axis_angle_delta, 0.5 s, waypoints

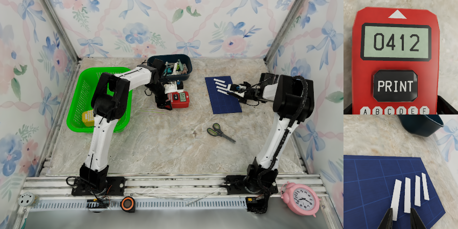R 470 -297 37, 55 67 -49, 80 -25 55, 20. L 416 24 24, 1 -47 -88, -99 -10 4, 88. Camera -182 29 842, 53 -2 -84, -1 -100 1

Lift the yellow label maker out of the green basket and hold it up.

right position: -2.9 3.1 7.5; rotation: -0.12 0.99 0.07 7.1; gripper: 4.4
left position: -1.1 4.2 11.3; rotation: -0.21 -0.97 0.11 7.4; gripper: 8.8
